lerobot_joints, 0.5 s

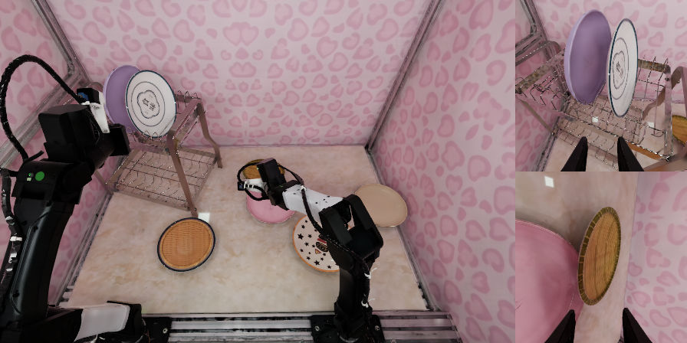R joints 30 109 73 -6 17 -71, 470 -92 106, 75 10 -65, 66 1 75, 41. L joints -7 74 102 -49 -13 -5, 365 296 449, 93 11 -36, 11 -99 0, 30. Camera -130 -52 873, 64 0 -77, -1 -100 -1
{"right_j1.pos": 29.9, "right_j2.pos": 109.2, "right_j3.pos": 73.1, "right_j4.pos": -6.4, "right_j5.pos": 17.3, "right_j6.pos": -70.7, "right_grip.pos": 44, "left_j1.pos": -7.4, "left_j2.pos": 74.1, "left_j3.pos": 102.1, "left_j4.pos": -49.0, "left_j5.pos": -12.7, "left_j6.pos": -4.5, "left_grip.pos": 32}

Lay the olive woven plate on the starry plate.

{"right_j1.pos": 28.9, "right_j2.pos": 114.1, "right_j3.pos": 74.5, "right_j4.pos": -3.0, "right_j5.pos": 16.7, "right_j6.pos": -71.4, "right_grip.pos": 44, "left_j1.pos": -7.4, "left_j2.pos": 74.1, "left_j3.pos": 102.1, "left_j4.pos": -49.0, "left_j5.pos": -12.7, "left_j6.pos": -4.5, "left_grip.pos": 32}
